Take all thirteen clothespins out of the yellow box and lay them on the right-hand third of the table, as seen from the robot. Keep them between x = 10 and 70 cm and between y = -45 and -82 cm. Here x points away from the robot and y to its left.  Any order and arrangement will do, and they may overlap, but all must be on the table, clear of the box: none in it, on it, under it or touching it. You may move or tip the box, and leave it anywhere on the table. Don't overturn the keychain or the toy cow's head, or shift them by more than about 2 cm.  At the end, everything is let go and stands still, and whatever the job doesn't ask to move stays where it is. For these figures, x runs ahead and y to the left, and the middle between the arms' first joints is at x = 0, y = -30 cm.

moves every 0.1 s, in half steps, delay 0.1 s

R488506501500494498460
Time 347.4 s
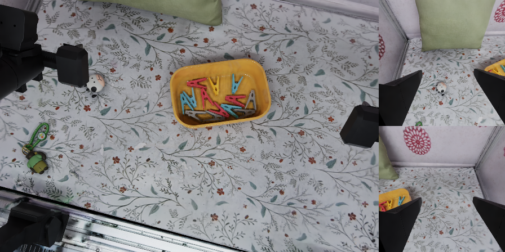C576 R587620289515565575598499482085 L440624320519567572597499475085

R476512504497488497460
R446530507494474491471
R424542510492462485493
R404556511489448480509
R394562514486440479500
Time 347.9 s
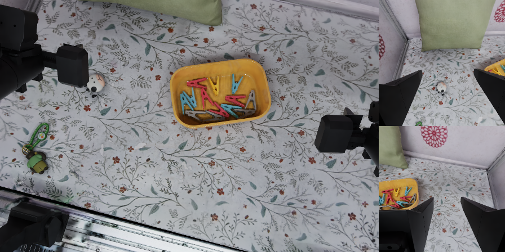C576 R570630291499569572598488513042 L439624320519567572597499475085

R394566514486438479500
R400564512486438479500
R408562512486438479500
R414560511486436479500
R424556510486438479500
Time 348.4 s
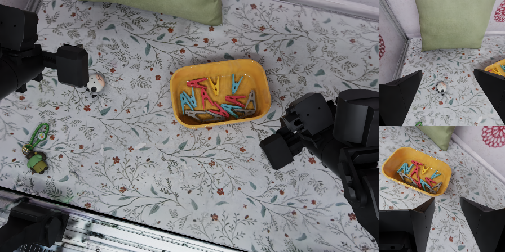C576 R547644294477579557577478560041 L439624320519567572597499475085

R430554509486436477500
R438552507486436477500
R444552508486438479500
R454550507486438479500
R460548506486438479500
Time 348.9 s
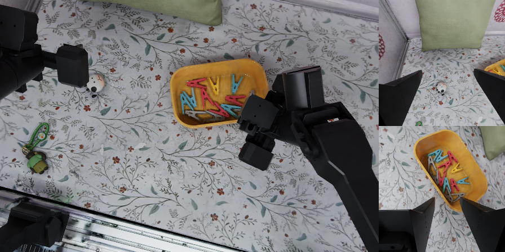C576 R531659295468591528524479595041 L439624320519567572597499475085

R470544505486440479500
R474540504489440480500
R484528504492456485500
R492518502494470491500
R496506501497488497500
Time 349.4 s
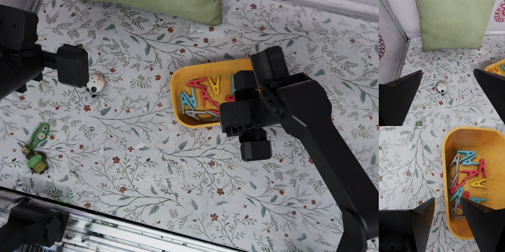C576 R527667295472596508484487598041 L439624320519567572597499475085

hold
hold
hold
hold
R492510502
R486522501
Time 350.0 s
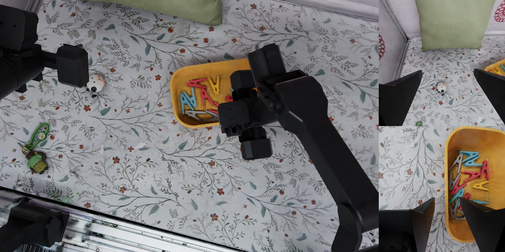C576 R526668296472596508483487598041 L439624320519567572597499475085

R479540505500498500500
R475556508500496498500
R479552505
R487538505
R497516503500500500460
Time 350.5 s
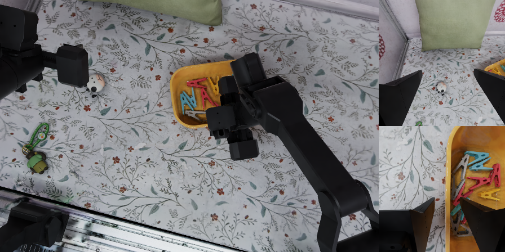C576 R521679297473596507481487597034 L439624320519567572597499475085

R500506500500500500460
R500500500500500502474
R500500500500500500495
hold
hold
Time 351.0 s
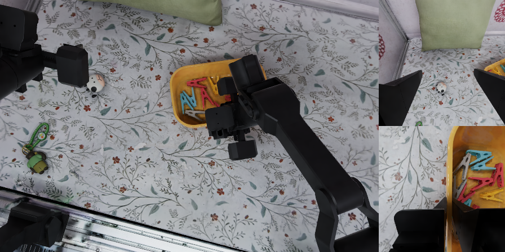C576 R521679297473596507481487597003 L439624320519567572597499475085

hold
R500486502
R500472500
R498458500
R500452500
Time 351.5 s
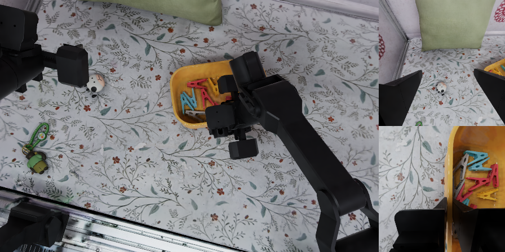C576 R521675297473596506481488597003 L439624320519567572597499475085

R500468500
R500486500
hold
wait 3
R513498495500504502498
R530496487500508500498
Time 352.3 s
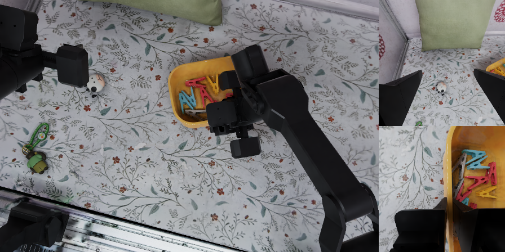C576 R522671296473596507481488597003 L439624320519567572597499475085

R544492477498532500498
R546488470496556499498
R534486481494578499498
R521488493492588500498
R509486510492594502498
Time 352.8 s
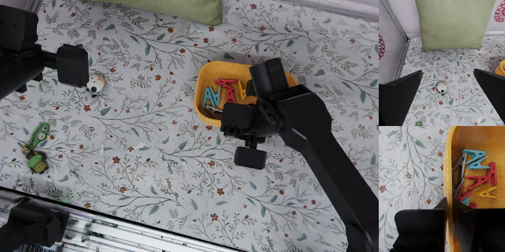C576 R531668292481597515531491595003 L439624320519567572597499475085

R507488521493596504498
R511486534493596506498
R512486540493594506498
R520486549494594508498
R528486555496594509498
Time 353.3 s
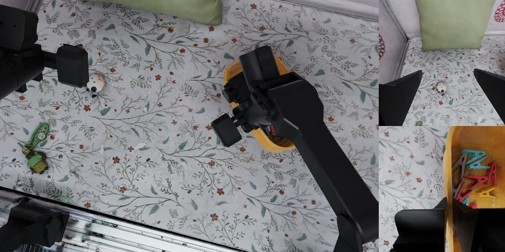C576 R534665301494598521591497542003 L439624320519567572597499475085

R539486558497594513498
R545486559499594513498
R555484556501594512498
R563486556503592514498
R573482552508592515498
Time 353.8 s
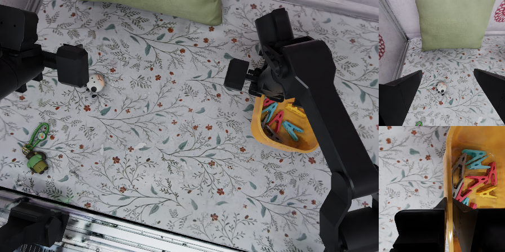C576 R547662316503598522592506461003 L439624320519567572597499475085

R582482550510594514498
R593480541514592515498
R597478534518592516498
R609472525529588516498
R614468519536584514498
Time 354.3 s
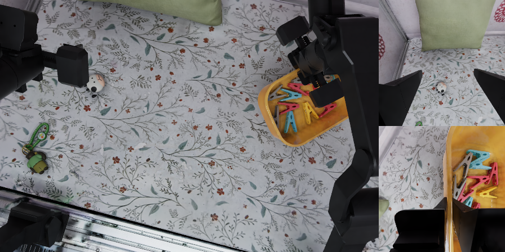C576 R571657324513595529534523409002 L439624320519567572597499475085

R621464507557554515498
R623460498578526514498
R602466489579506509498
R581474486570502507498
R545488489548500505498
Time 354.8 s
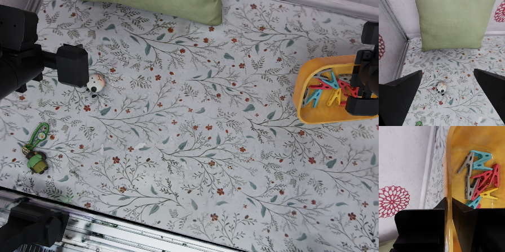C576 R598650324516567573506573432002 L439624320519567572597499475085

R529496491532500503498
R509496496515500501498
hold
hold
hold
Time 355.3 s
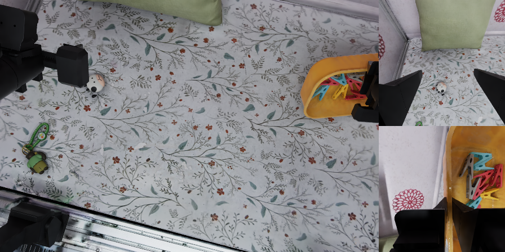C576 R602649323515556582505582443002 L439624320519567572597499475085

hold
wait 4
R495498528511502493498
R489498556523506486498
R451498537522506490498
R420500501516502498498
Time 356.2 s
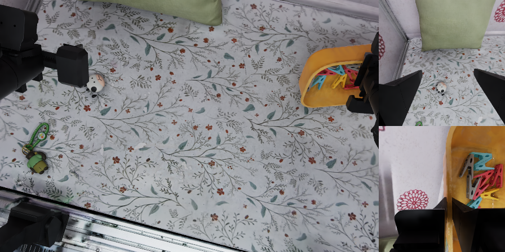C576 R598649330521545587509587452002 L439624320519567572597499475085

R492502494511500501498
R583504502509500502498
R532498496508502500498
R427496487508500500498
R467498498508498500498
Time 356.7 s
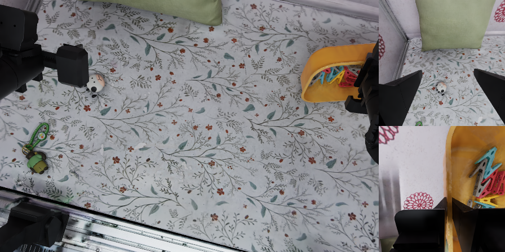C576 R594650328521539590508591459002 L439624320519567572597499475085

R574498507509498502498
R537498499508502500498
R427498489508500500498
R466500496506498501498
R574498507507500502498
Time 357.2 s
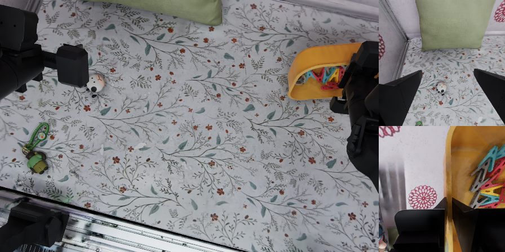C576 R592649328519533593507594466002 L439624320519567572597499475085

R538496497509502502498
R431496488510500500498
R443498487513498501498
R522496490515500502498
R544494485523502502498
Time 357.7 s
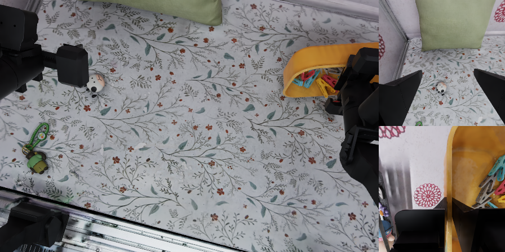C576 R597648326521524595506597475002 L439624320519567572597499475085

R513498478530500503498
R499500478532498504498
R502500481532500504498
R501502489530500503498
R499504496528500503498
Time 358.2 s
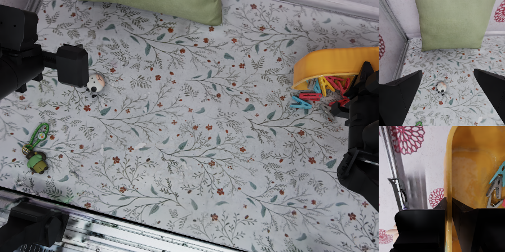C576 R598648322520496598503600504002 L439624320519567572597499475085

R498504509523500502498
R500504518521502503498
R497502532519500502498
R497502538517500502498
R495502545513500503498
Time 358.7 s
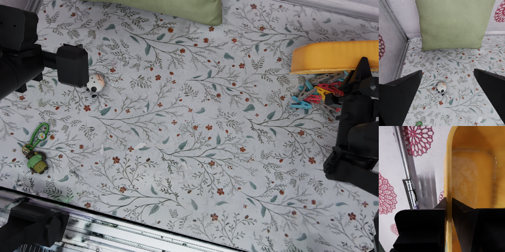C576 R597649328520481596501598519002 L439624320519567572597499475085

R494502549511500501498
R495502545506500501498
R497500536506500501498
R498502519
R499502506
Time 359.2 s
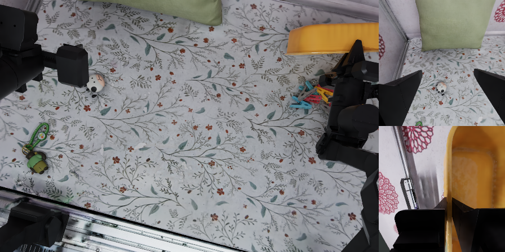C576 R596649338521475595500597526002 L439624320519567572597499475085

hold
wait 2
R496488501492500500498
R492478500485500498498
R478456495468496496498
R469442491453492493498
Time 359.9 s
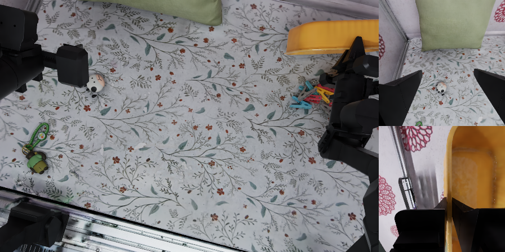C576 R595644337520485597501599516002 L439624320519567572597499475085

R456446482444486489498
R444462475439480488498
R434482465439474486498
R426496459440470484498
R418506452444468481498
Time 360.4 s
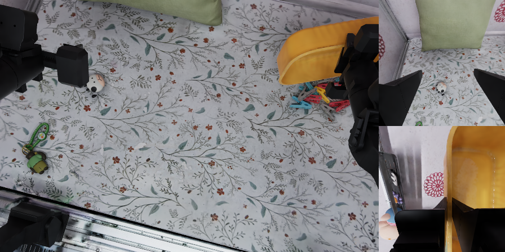C576 R580636330502535594513593465002 L439624320519567572597499475085

R415504449447466478498
R408510442451462475498
R404520437452460473498
R400530428455458470498
R397538425457458467498
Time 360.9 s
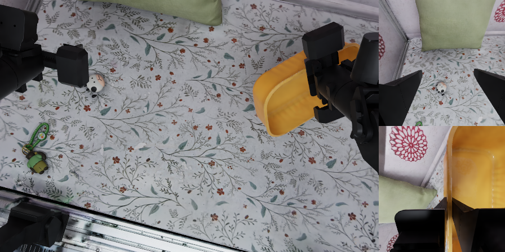C576 R556639315486572568548565441002 L439624320519567572597499475085

R395544419462458464498
R395548417464458464498
R398556414468460461498
R402562411470462460498
R411566415475464459498
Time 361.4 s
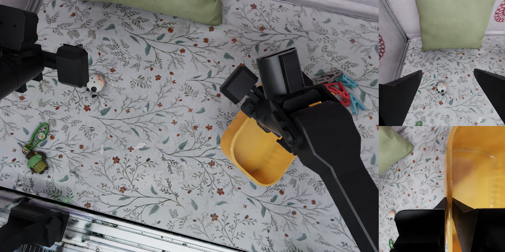C576 R530650294493592539583527451002 L439624320519567572597499475085

R416566420477466458498
R431568428482474459498
R440568439485478463498
R456564453488486468498
R464560464489488472498
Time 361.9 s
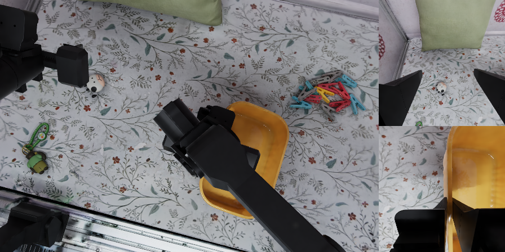C576 R512667277517595525595490471002 L439624320519567572597499475085

R480548476494494483498
R488540486498498490498
R497526495
R500516498
R502508500
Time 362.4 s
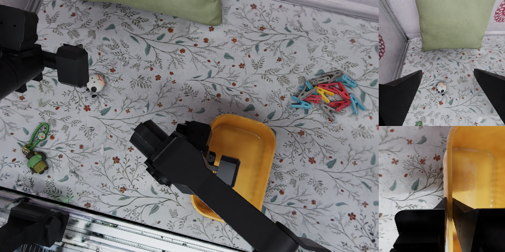C576 R510675274525594523595481474002 L439624320519567572597499475085

R502504500
hold
hold
R501502498500500500526
R500500500500500500526
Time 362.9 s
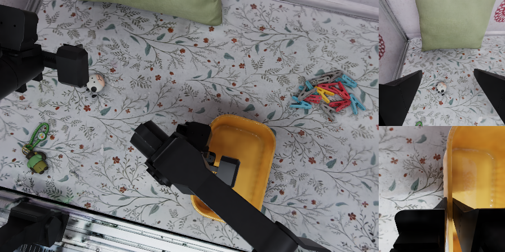C576 R510676274525594522595481474007 L439624320519567572597499475085

R500500500500500500521
hold
hold
hold
hold
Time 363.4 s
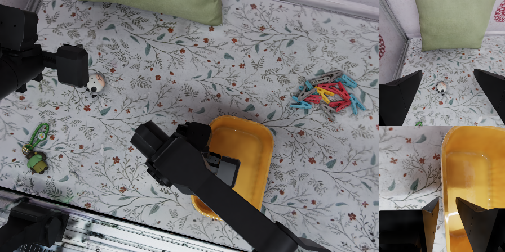C576 R510676274525594523595481474027 L439624320519567572597499475085

hold
R497482497500500500533
R492466492500500500533
R485446487500500500519
R482434484
R486444487
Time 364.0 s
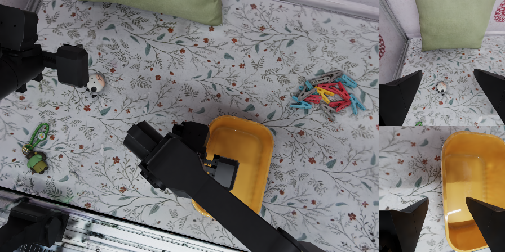C576 R507666272525594523595481474059 L439624320519567572597499475085

R491458490
R495482495
R498494499
hold
hold
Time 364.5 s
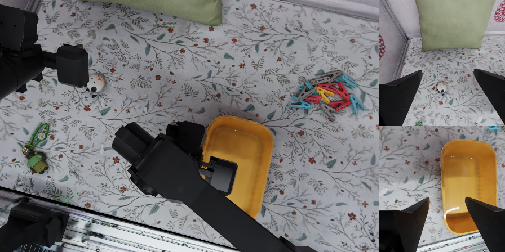C576 R506661271525594523595481474059 L439624320519567572597499475085

hold
hold
hold
hold
hold
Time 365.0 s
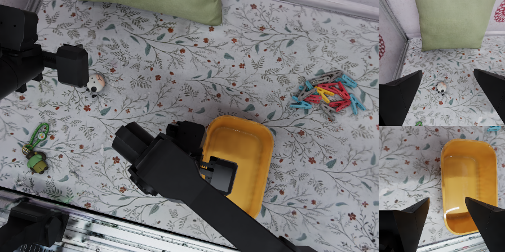C576 R506661271525594523595481474059 L439624320519567572597499475085

hold
hold
hold
hold
hold
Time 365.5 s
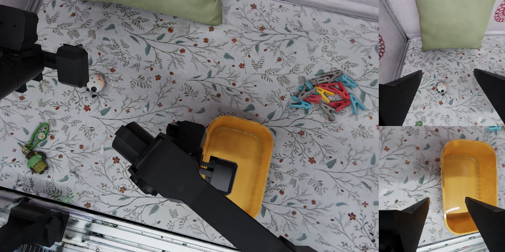C576 R506661271525594523595481474059 L439624320519567572597499475085

done
